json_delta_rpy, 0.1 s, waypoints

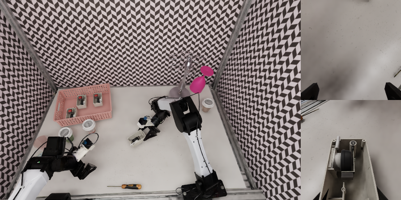R 314 -54 26, -44 74 -51, 88 47 -7, 56. L 176 209 100, 31 -47 -83, -78 -62 6, 87. Camera -147 -36 874, 64 -9 -76, -14 -99 0

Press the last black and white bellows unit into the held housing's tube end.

{"right": {"position": {"x": 4.8, "y": 5.4, "z": -6.0}, "rotation": {"roll": 4.3, "pitch": -2.7, "yaw": 1.1}, "grip": 0.16}, "left": {"position": {"x": -4.5, "y": -3.4, "z": 2.0}, "rotation": {"roll": -0.1, "pitch": -5.2, "yaw": -8.4}, "grip": 0.94}}
